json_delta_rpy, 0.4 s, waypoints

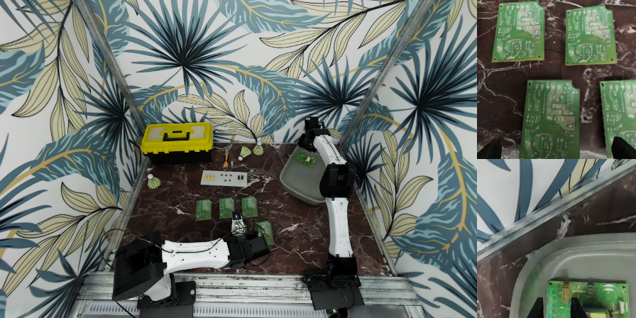R 623 -380 79, 50 -21 -84, -55 -83 -12, 23. L 166 30 84, 61 -9 -79, -2 -100 10, 90. Camera -93 67 887, 63 -6 -78, -9 -100 1

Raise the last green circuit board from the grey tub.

{"right": {"position": {"x": -3.0, "y": -1.7, "z": -16.6}, "rotation": {"roll": -0.3, "pitch": 1.6, "yaw": -0.5}, "grip": 0.27}, "left": {"position": {"x": 3.7, "y": 5.4, "z": 5.2}, "rotation": {"roll": 0.8, "pitch": -2.1, "yaw": 0.6}, "grip": 1.00}}
